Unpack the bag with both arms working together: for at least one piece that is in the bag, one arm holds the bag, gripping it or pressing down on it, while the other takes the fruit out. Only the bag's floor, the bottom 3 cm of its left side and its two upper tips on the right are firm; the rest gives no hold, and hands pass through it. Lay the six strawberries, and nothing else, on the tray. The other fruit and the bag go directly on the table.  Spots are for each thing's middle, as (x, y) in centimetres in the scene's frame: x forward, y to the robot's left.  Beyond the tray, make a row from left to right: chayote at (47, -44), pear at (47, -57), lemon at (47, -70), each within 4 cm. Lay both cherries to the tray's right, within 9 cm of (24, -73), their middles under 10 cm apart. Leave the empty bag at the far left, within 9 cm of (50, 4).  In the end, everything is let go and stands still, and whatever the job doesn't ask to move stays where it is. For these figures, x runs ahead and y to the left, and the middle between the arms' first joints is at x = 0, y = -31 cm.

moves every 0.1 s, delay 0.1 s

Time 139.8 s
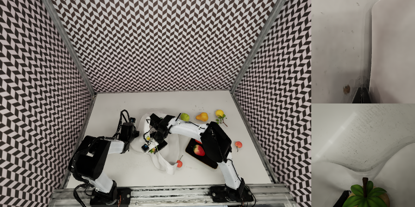C550 R489709332460588473433492574048 L461716367515571569598499480002

R500502499
R500502499
R500502499
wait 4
R507489498
R515477495
R532464491501502497490
R545454491504503494490
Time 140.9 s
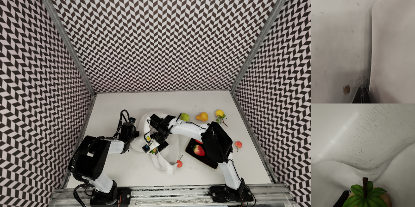C550 R492707331462588472433495574048 L461716367515571569598499480002

R551459493505503492490
R551472494504503491490
R550486493503502489490
R551495493502502488490
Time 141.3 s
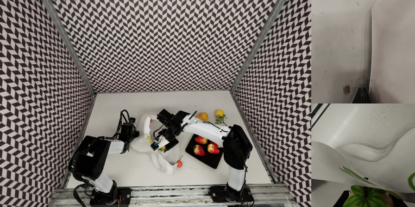C550 R506694329464591478437494577048 L461716367515571569598499480002

R550495493503502489490
R550493495503502490490
R550494495503502491490
R550497495503502491490
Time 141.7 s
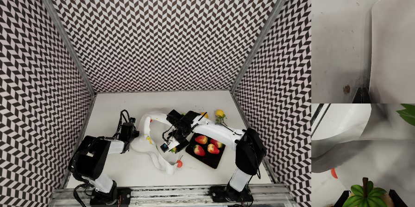C550 R521692327473594481440499580048 L461716367515571569598499480002

R550500494502501491490
R549502493501501491490
R548503493500500492490
R548504492499500493490
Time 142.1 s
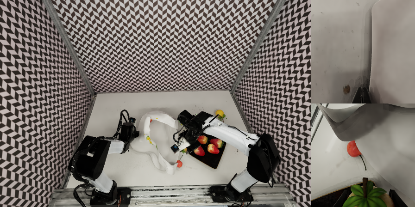C550 R536692326479596484444502583048 L461716367515571569598499480002

R548506491499500494490
R547508490498499495490
R546509489498499495490
R544512489497498496490
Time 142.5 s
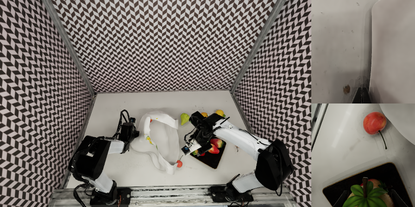C550 R550695324483597483449506586048 L461716367515571569598499480002

R543515488497497496490
R542517487496497497490
R536521488497496497490
R529522491498496498490
